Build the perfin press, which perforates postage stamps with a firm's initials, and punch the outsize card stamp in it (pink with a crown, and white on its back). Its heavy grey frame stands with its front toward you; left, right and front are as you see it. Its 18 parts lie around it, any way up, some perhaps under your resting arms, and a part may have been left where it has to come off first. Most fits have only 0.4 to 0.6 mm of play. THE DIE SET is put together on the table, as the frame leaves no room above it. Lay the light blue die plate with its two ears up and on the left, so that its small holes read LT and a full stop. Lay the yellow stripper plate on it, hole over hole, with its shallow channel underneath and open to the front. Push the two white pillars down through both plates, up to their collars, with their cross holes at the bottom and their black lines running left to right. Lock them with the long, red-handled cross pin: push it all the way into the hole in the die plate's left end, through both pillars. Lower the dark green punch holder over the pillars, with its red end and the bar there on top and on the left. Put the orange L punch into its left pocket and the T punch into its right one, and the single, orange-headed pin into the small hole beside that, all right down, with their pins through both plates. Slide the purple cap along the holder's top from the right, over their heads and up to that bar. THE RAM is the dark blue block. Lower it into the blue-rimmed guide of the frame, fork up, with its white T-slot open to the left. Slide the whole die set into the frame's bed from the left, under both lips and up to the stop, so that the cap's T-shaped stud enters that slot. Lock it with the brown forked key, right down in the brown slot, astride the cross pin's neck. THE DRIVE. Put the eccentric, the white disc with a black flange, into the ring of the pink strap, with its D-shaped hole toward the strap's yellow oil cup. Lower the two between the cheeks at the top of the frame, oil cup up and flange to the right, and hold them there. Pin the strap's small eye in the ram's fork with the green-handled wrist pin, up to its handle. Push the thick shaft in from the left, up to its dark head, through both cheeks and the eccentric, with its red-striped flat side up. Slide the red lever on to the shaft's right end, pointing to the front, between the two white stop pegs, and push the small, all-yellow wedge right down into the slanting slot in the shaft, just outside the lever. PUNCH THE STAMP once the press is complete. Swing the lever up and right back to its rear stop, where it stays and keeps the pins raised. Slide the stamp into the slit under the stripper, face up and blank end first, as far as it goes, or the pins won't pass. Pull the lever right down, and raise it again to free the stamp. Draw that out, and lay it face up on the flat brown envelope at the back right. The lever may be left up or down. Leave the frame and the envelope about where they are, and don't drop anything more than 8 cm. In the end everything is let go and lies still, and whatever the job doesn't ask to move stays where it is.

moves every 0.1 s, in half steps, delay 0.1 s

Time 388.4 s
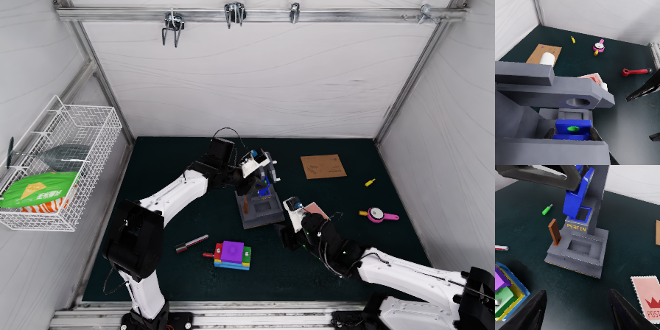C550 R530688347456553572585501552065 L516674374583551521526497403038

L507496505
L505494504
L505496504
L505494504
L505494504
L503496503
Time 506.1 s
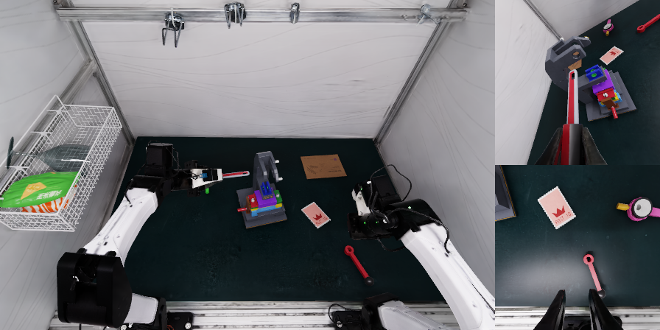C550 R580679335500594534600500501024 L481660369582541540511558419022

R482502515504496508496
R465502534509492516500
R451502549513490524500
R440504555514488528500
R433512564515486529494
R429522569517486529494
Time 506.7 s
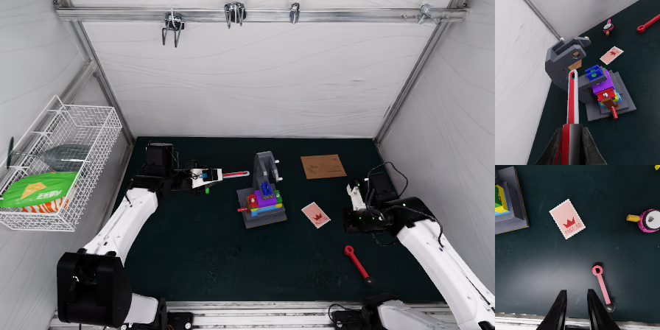C550 R574680343490591539600509504019 L481660369582541540511558419022

R429528569519486530500
R428530568519486530494
R425530569522484529494
R428526566520486526500
R428534560517486525500
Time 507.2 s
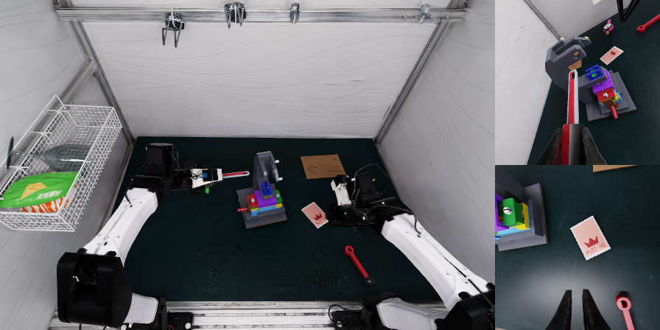C550 R564690353476586544597521511011 L481660369582541540511558419022

R430538556515486524500
R434538549512486521500
R434540545510488520489
R434538545510488518490
R435538541509490518500
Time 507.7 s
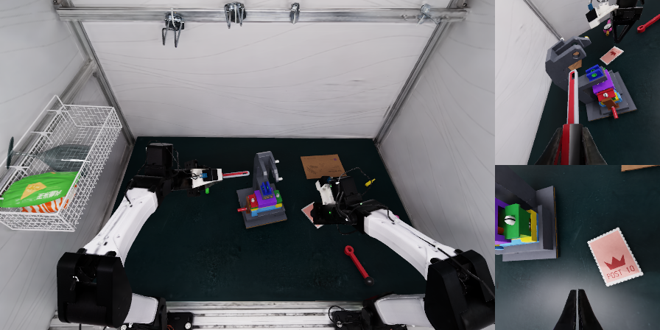C550 R555699360467583545594529516001 L481660369582541540511558419022

R451524532507492515500
R456516529506492513500
R459510526507494511500
R460516522503494510500
R462512518503494510500
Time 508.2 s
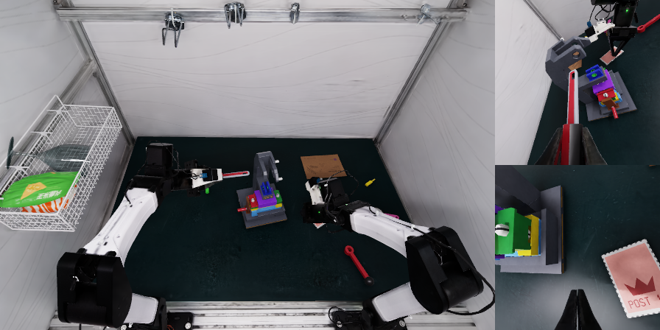C550 R549707365462581545593532519000 L481660369582541540511558419022

R468506519504494508500
R468502519504494508500
R469502517504494508500
R470500519504494508500
R470498519506494508500
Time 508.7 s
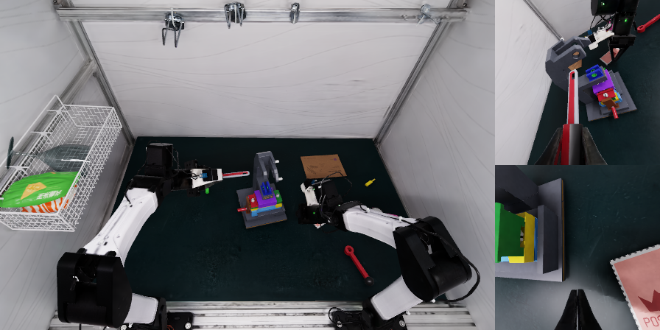C550 R546711366461581544592533519000 L481660369582541540511558419022

R472494520506494508500
R473490516506494508500
R476486515504494508500
R478484514504494506500
R479486512504494506500
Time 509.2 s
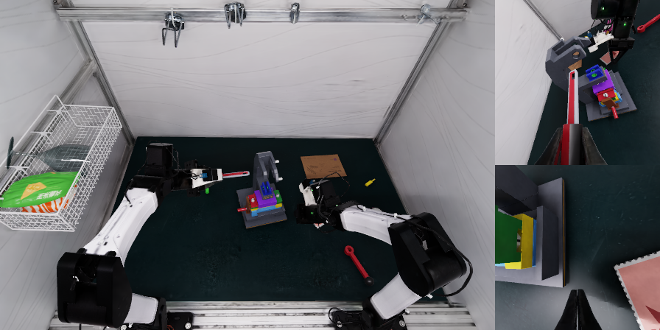C550 R545712367461581544592534520000 L481660369582541540511558419022

R480488510504494506500
R480490508502494505500
R484490509502496505500
R489492507
R495496502
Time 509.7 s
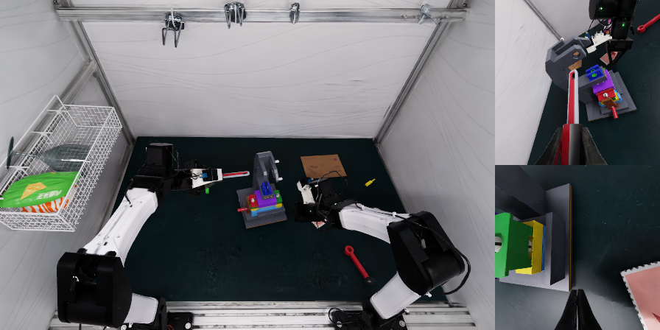C550 R542711369458579545591536522000 L481660369582541540511558419022

hold
hold
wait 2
R495512502502500501500
R492524506506500502500
R489542500504500501500
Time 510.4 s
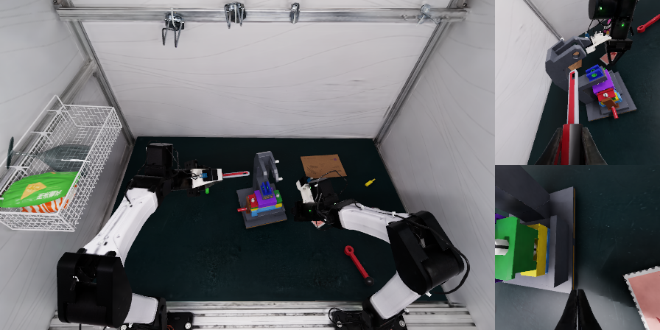C550 R541711370457578545590537523000 L481660369582541540511558419022

R493552489499502497500
R498544487
R494528487
R493518491
R489516488
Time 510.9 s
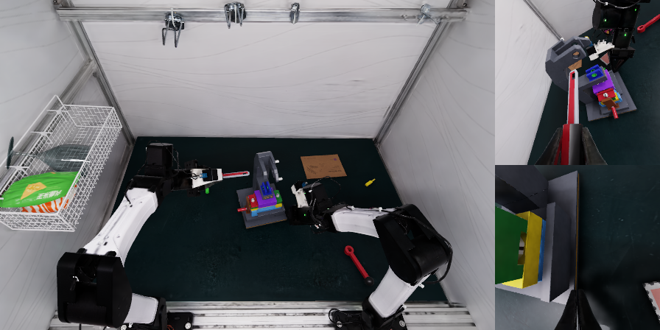C550 R537717369455577545589537524000 L481660369582541540511558419022

R492520487
R495520485495504496500
R490520482
R486520480
R482520479494498498500
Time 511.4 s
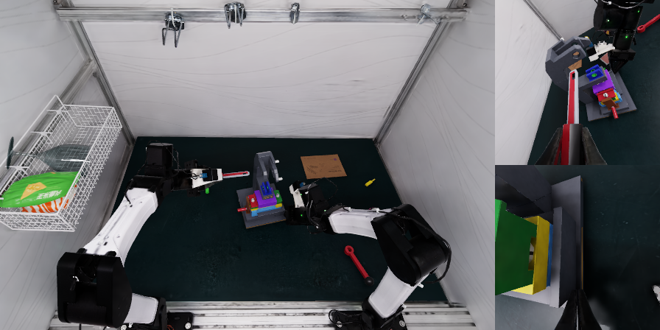C550 R536717369458577548591536522000 L481660369582541540511558419022

R476520477494496500500
R474520476494494500500
R474520476493492502500
R474520476493492502500
R474520476492490504500
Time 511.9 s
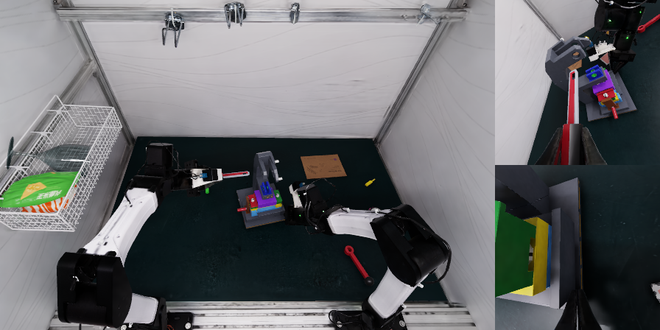C550 R536717369461578549592534520000 L481660369582541540511558419022

R474520476492490504500
R475520474492490504500
R475520474492490504500
R475520474492490504500
R475520474492490504500
R475520474492490504500
R475520474492490504500
R475520474492490504500
R475520474492490504500
R475520474492490504500
R490508486495492502500
R504496495497496501500
R509490499502488501500
R512482502508480503500
R509484503512470502500
R511486504516464503500
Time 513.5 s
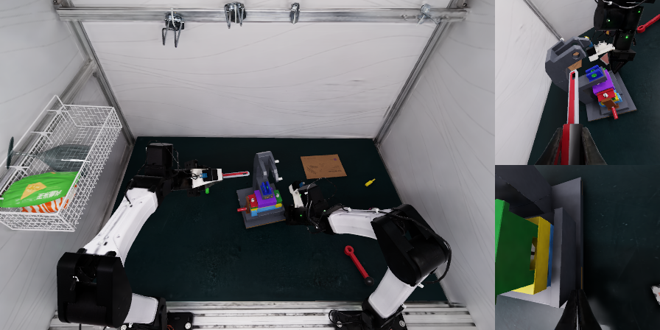C550 R537716369458577548591535524000 L481660369582541540511558419022

R508488503521458505500
R503492499523452506500
R501500492522448503500
R500504489522446503500
R498508489522444503500
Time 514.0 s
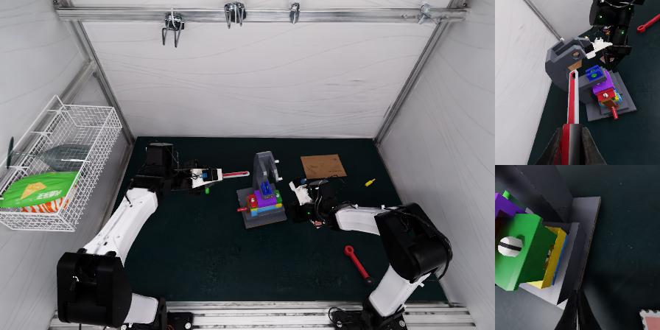C550 R538714372444569545581534548000 L481660369582541540511558419022

R498504489522444503500
R496500492523442506500
R495492496525442507500
R496494494523444506500
R496498486521444505500
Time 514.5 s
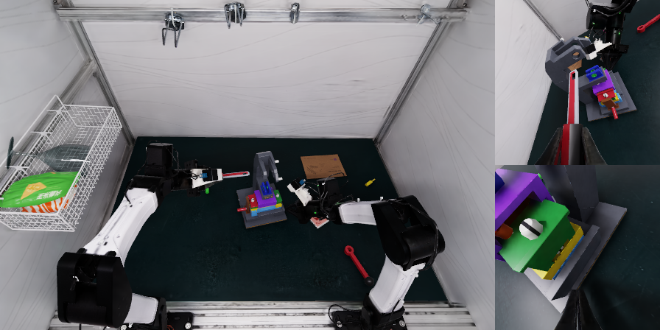C550 R538714373429562534560528575000 L481660369582541540511558419022

R496502480519444507500
R499504478517444506500
R502504475516444508500
R503504473514444507500
R504504472514444507500
